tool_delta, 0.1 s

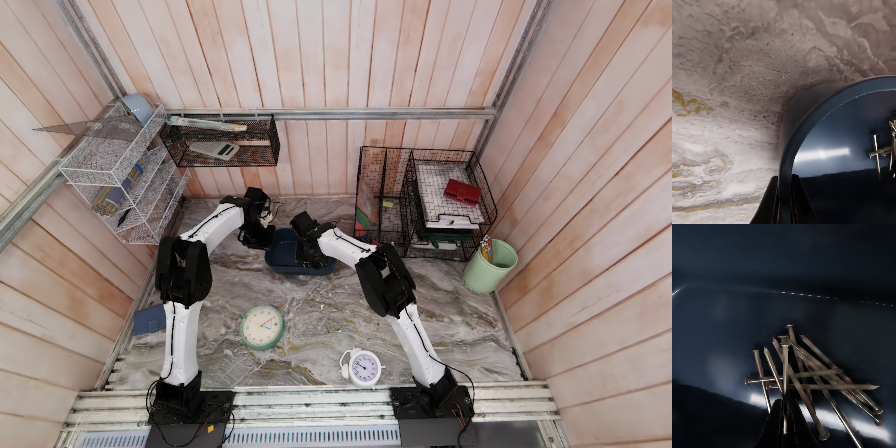R -100 855 547, -23 92 31, 97 21 9, 2. L -235 827 577, 18 98 12, 98 -18 -4, 5. Camera 882, 0 77 63, 100 1 0

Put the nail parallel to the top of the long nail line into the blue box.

R500503511499499499498 L497500503501498499495
